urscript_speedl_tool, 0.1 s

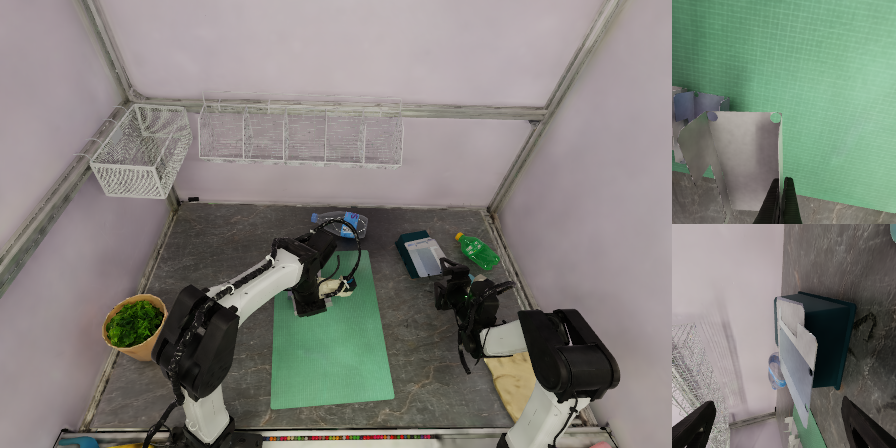R 343 789 524, -20 27 94, 5 96 -26, 92. L -17 774 401, 14 99 7, 25 3 -97, 1. Camera 881, 4 75 66, 100 -6 0

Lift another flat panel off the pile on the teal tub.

speedl(in_tool([0.000, 0.000, 0.000, 0.00, 0.00, 0.00]), a=5) # right
rq_move(0) # right
speedl(in_tool([-0.011, -0.021, 0.102, -0.07, -0.11, 0.10]), a=5) # left
rq_move(255) # left
